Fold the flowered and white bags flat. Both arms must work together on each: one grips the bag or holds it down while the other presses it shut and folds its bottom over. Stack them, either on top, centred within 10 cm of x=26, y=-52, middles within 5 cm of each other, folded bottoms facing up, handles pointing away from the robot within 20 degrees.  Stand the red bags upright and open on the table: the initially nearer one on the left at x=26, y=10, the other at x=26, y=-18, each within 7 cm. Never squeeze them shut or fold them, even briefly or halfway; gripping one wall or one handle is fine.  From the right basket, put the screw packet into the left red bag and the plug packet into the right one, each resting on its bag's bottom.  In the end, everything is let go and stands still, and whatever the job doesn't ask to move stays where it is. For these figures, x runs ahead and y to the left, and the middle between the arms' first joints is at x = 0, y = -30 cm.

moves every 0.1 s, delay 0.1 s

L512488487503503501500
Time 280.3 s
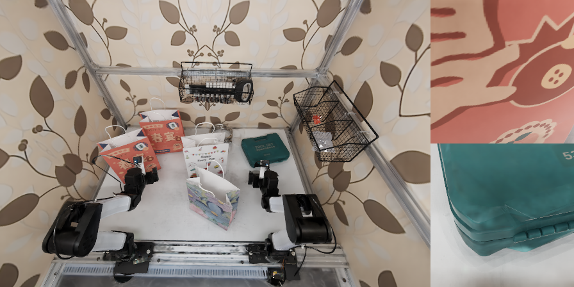C551 R561710374500548588600500500094 L411703373489547587599498513093

L525476475506506501500
L536464466509510502489
L538459466511510502489
L536465466508509502487
L535472465505508503492
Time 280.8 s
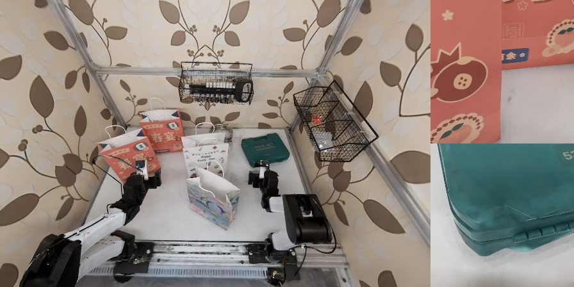C551 R561710374500548588600500500094 L424690364503534594600497498081

L532475465503508504488
L531474466503508505492
L530469467504508504489
L530462468506508504492
L529459467506508503488
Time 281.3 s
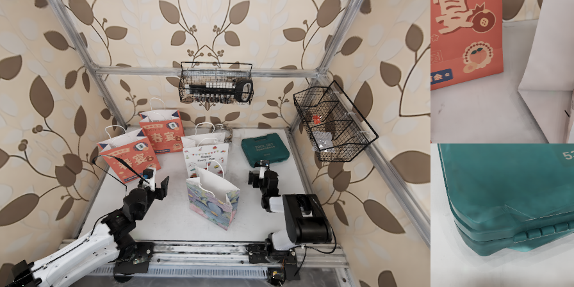C551 R561710374500548588600500500094 L442677348523525594597500477063

L528460466506508503491
L523465469506508502487
L518469473506506501491
L514472478506505500495
L516472478506507500490
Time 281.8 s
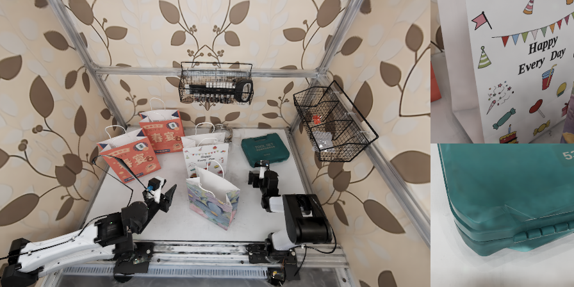C551 R561710374500548588600500500094 L457664333542518589590503457045

L520471477507509499490
L520472478507509499495
L522473478507510498493
L522473480508510497493
L521473483508510496500
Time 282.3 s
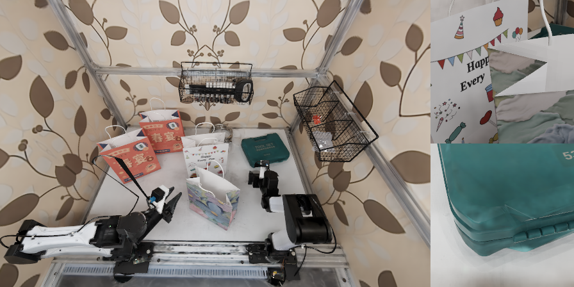C551 R561710374500548588600500500094 L467658322556513582582507443031

L514476489506506496500
L513479493505505496500
L514481494505506496500
L515481495505506496500
L514482495505506496500
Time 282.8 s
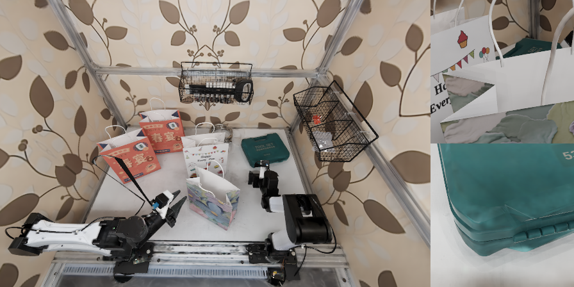C551 R561710374500548588600500500094 L472655318563508577576509436029

L513484495504506496500
L512485495504506496500
L511486495503506497500
L511487495503506497500
L510488496503505498500
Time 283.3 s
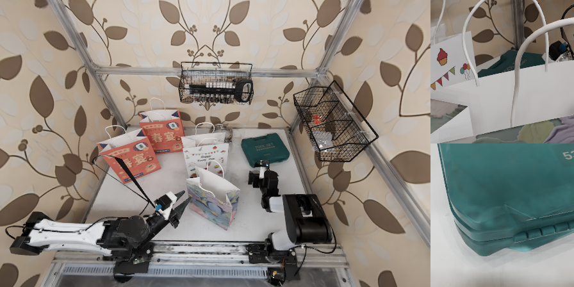C551 R561710374500548588600500500094 L477653317568504573572510432029

L507488497503504497500
L504489498502503497500
L502489499502502497500
L501490499
L500491500
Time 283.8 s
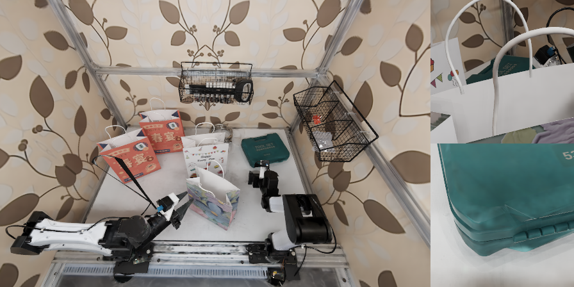C551 R561710374500548588600500500094 L479652316571503571570511429029

L500492500
L500492500
L500493500
L500494500
L499495500
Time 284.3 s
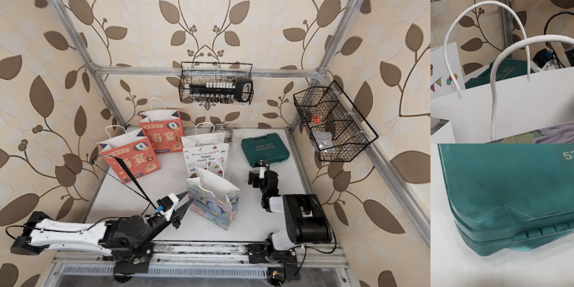C551 R561710374500548588600500500094 L479651315571501570569511429029

L499496500
L500497500
hold
hold
hold
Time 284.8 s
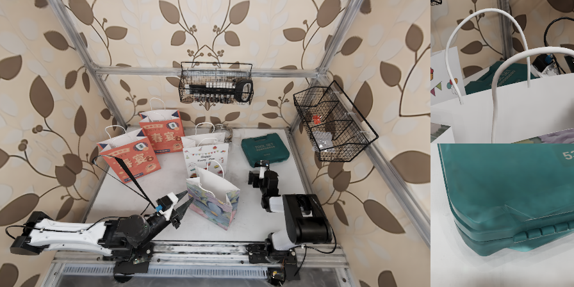C551 R561710374500548588600500500094 L479650315571500570570510429029

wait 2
L509498512499499499500
L517495524
L518496522
L520496516500503498500
L520496512500504497500
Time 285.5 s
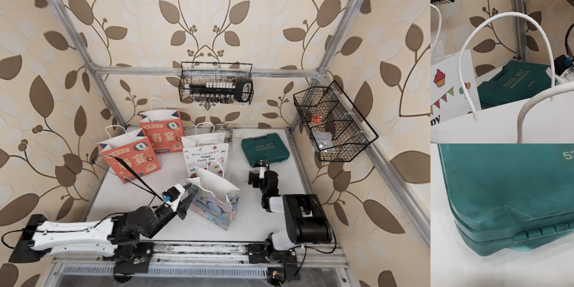C551 R561710374500548588600500500094 L483650323568502573572512432029

L519493513500503496500
L518493514500503496500
L512495507500503497500
L507496502500503497500
L504496498500502497471
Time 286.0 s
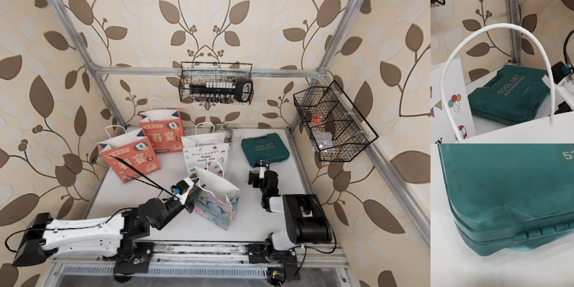C551 R561710374500548588600500500094 L489649328569502572571511431029

L503498498499502498471
L502499499499501498489
L503501499
L502501499
L502501499
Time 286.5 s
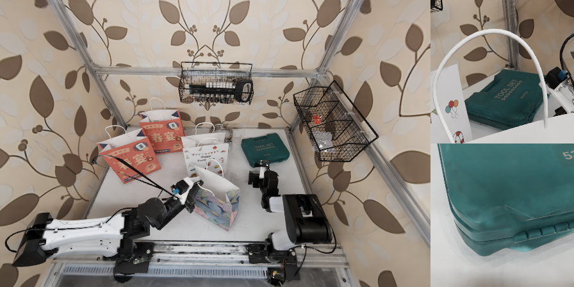C551 R561710374500548588600500500094 L489648328570500571571511430003

R499487493504501500500 L502502499
R497473486507502499500 L502502499
R496463482510502499500 L501502499
R494456482513503499493 L500496501499498500498
R496461481513505499493 L499490503499496501498
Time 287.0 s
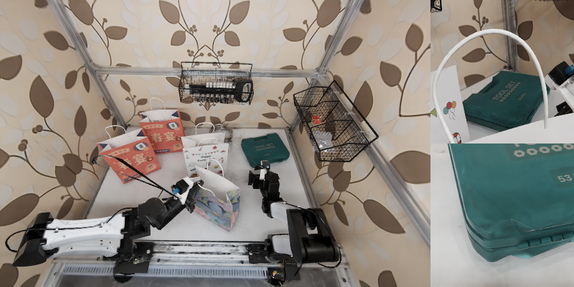C551 R559701371500540592600499500092 L490648328570500571571509430003

R496466479512506499500 L497485505500494501498
R500478485507506499500 L495487504501494501498
R501476487508506499493 L492493507501490502498
R500473486508506498493 L491500510501486503498
R496466483511505498500 L489500514501482504498
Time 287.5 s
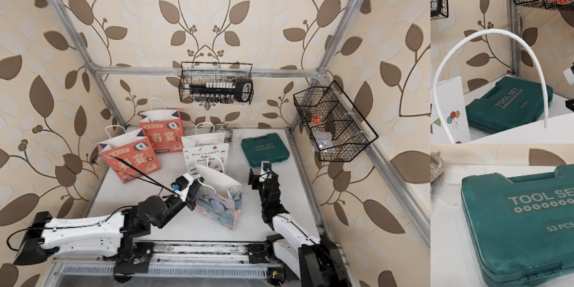C551 R556687365503524597600497498082 L490644329567500574574507433003

R499474487509505499500 L489498512501485503498
R501475488508505498494 L487494512502484501498
R500475487507505497494 L486493512502482500498
R496467484509503497500 L486495513502480501498
R499470488509503498500 L487495511502484501498
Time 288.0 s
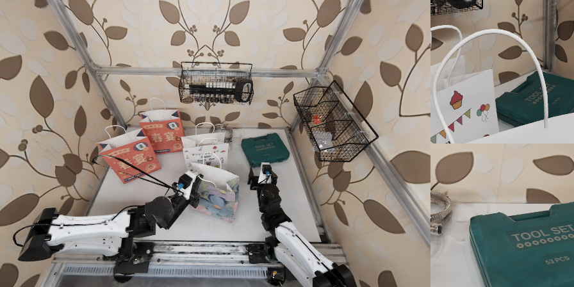C551 R553675359504510599600497496075 L489645332555501584583509445003

R499468489508504497493 L486495510502484500498
R496463488509503497493 L486496510502484500498
R492454485511502497500 L487499511502483500498
R497461489510503498500 L488499508502487501498
R498460488509502498493 L489500505502490501498
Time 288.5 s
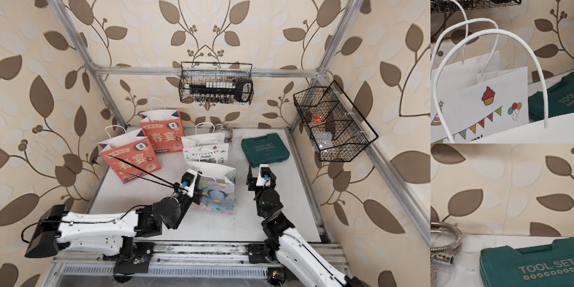C551 R548663354503498600600495497068 L487647336541501591591509459003

R495460486508501498493 L490502502502493500498
R490454482509499498500 L492507501502495501498
R494463486508500499500 L493509501501496503498
R495466485507500498491 L494510500501496504498
R491467482506499497491 L494507500501496505498
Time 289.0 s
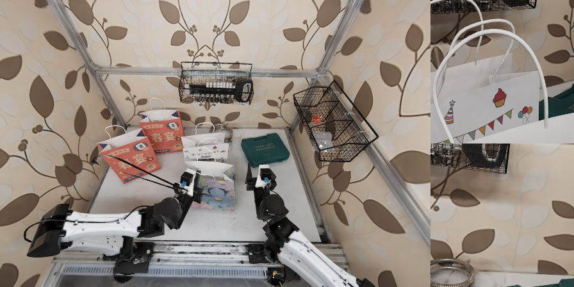C551 R544651349499487599600494500060 L486647337537499593593506464003

R485459477507496498495 L494507500501497505498
R492465482506498499500 L494507500501497505498
R492472481504498498492 L494507500501497505526
R488477477504496498492 L495506500500498505526
R482475473504493498495 L497503499500498504518
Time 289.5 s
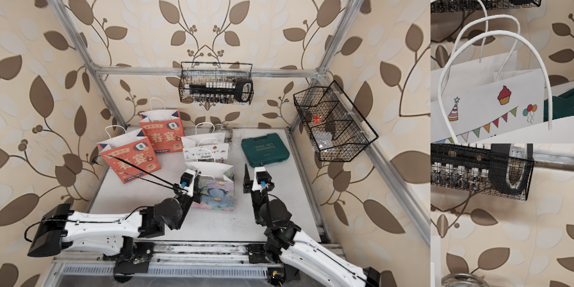C551 R536642342490482598599490508048 L485648337535499594594507465018

R482479471504493498491 L498502499500499503500
R483483470503494499492 L498502500
R484488473502495499500 L499502500
R484497474501495498492 L497502492
R482505475501496496492 L494502483
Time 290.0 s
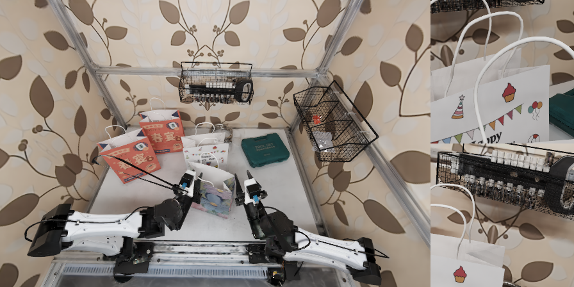C551 R524637330473479594596486525036 L485648337534499594594509467027

R482510477501496496500 L493501479
R481514478501496495500 L491499478
R483514479500496497500 L489499479
R485511481500496498500 L490500481
R487510486500497499500 L490500484
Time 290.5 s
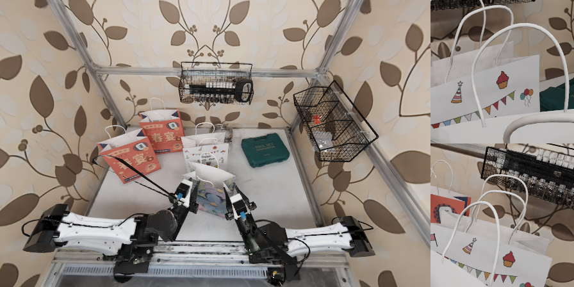C551 R513643320461481590591478535030 L482648328536499593593510464027

R489509490500498500500 L492501488
R490509492500498500500 L493501490
R490508493500498500500 L494501493
R492506494500498500500 L495500494
R494504494500498500500 L496499495
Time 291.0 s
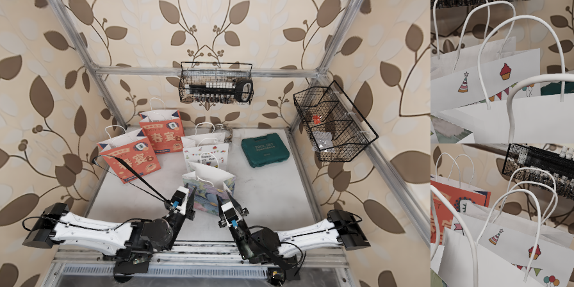C551 R507647317458482589589475538030 L480649323535499594593510466027

R495504494 L497499495
R494505495501498499500 L497499496
R494506495 L497499496
R494505495501498498500 L498499496
R496502496 L499499497
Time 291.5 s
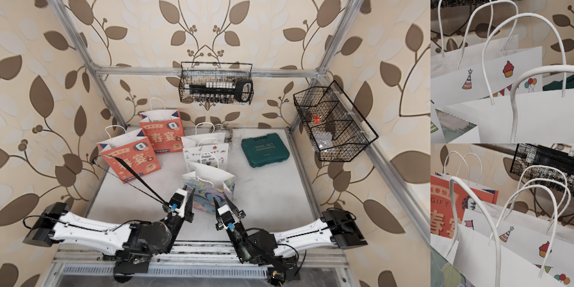C551 R505650315456482588588474539030 L479649321534499594594511466027

R498501497 L499499498
R499500497
R499500497
R499500498
R499500498
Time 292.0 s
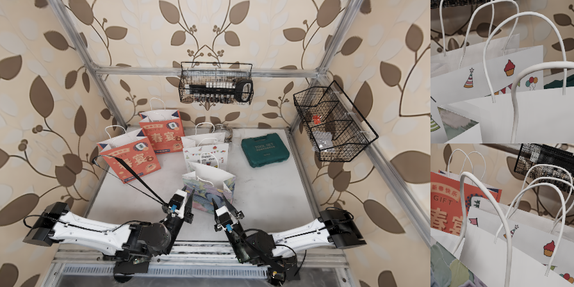C551 R504650315455482588588473539030 L479649321533499594594511467027

R499500498
R499500498
hold
hold
hold
hold
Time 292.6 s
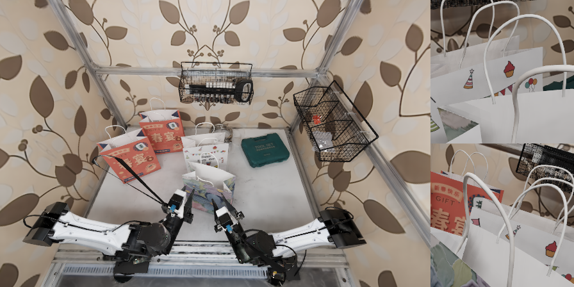C551 R504650314455482587588473540030 L479648321533499594594510467027

R494496513500504500500
R488492527500508501500
R488491524499507502500
R486489520499504503500
R486491516499501503500
R488488520499501505500
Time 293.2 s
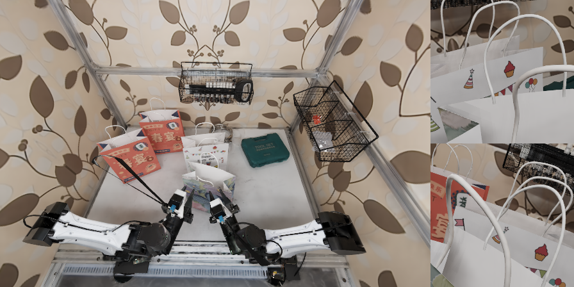C551 R501650322461483591590470533030 L479648321533499594594510467027

R487490520499500504500
R489493512499498504500
R492494506499498503500
R494494503499498504471
R496493503499499504471
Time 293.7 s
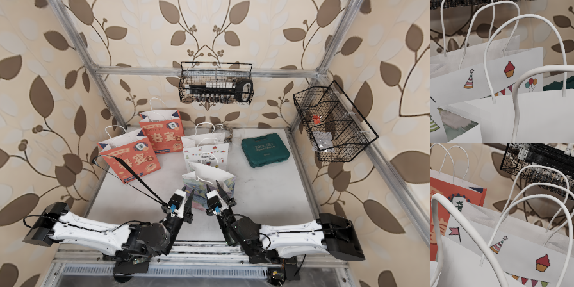C551 R499649327462483591590471532030 L479648321533499594594510467027

R498492503499500504489
R500496504
R500497504
R500497503
R500497501
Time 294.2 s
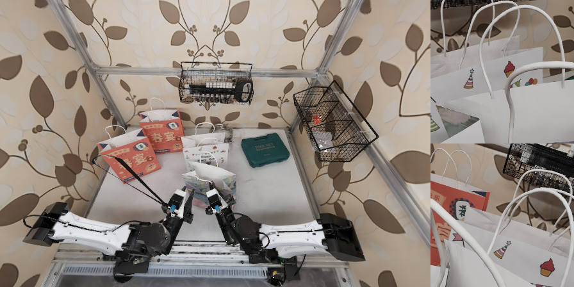C551 R498648327461483591590473533003 L479648321533499594594510467027

R500498500
R501487500
R501476500
R507475502497499504498
R515480504494497505498
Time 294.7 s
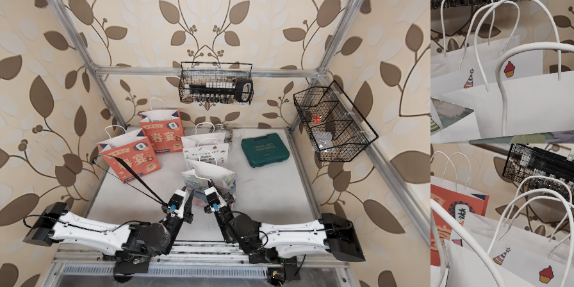C551 R497644328462483591590473533003 L479648321533499594594510467027

R518491506491495504498
R515498506489493502498
R510503506487492501498
R508507507485491500498
R509510508482492499498 L499510492495505502500
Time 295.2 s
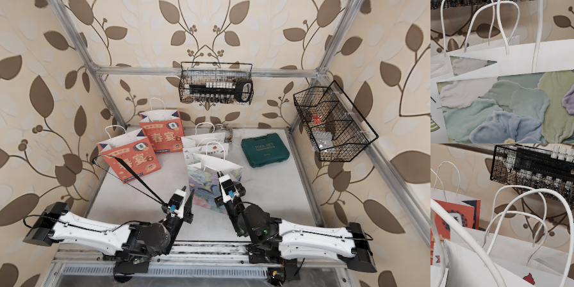C551 R506636331461489591592485537003 L479648321533499594594510467027

R511511509480492499498 L498519485490511504500
R513513510477492500498 L497526478485515507495
R515516511475493500498 L499529477482517508495
R514520511473494499498 L499535476481518510494
R513522510471495499498 L497541475481518512500
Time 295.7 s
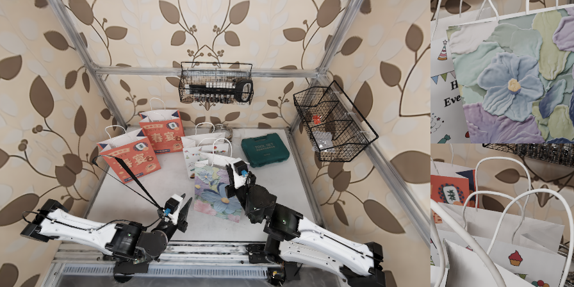C551 R514635338459509591591497541003 L478653314547512587587508452022

R511524510471497499498 L496541475481518512495
R509528510470498499498 L497537474480517511500
R507533511470499499498 L500533474480516511495
R508532511471500500498 L504531473480516511500
R509531512472501501498 L507529474482514511495
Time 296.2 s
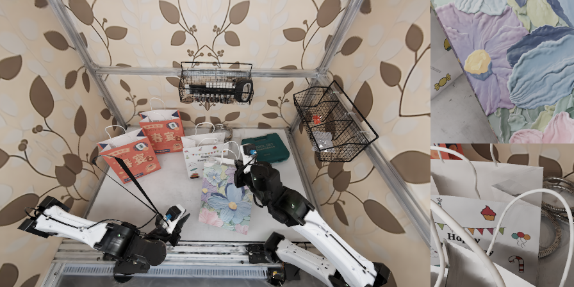C551 R522641346463539584593510536003 L476668305561538570573508432015

R509529513473502502498 L510526476483513510500
R508532515474502503498 L513524477485512510500
R508534516474503504498 L516522478486511510500
R508535516476502506498 L517519480488509510500
R507534518478501507498 L517515483489507509500
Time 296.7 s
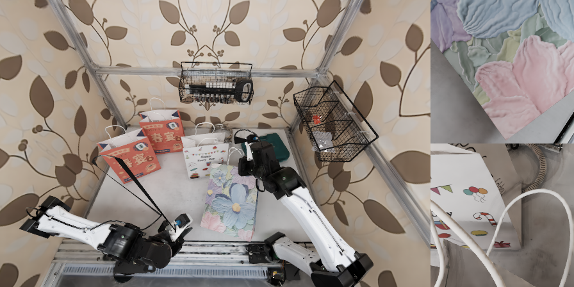C551 R529655355470566569595521521003 L479679296563558551560505420011

R504528513483499507498 L514510488491505506500
R502526514485496508498 L514507489492504505495
R502526515486495509498 L514508490492504505495
R503527519487494509498 L515508490493505506500
R503530519487491509498 L515508490493505506496
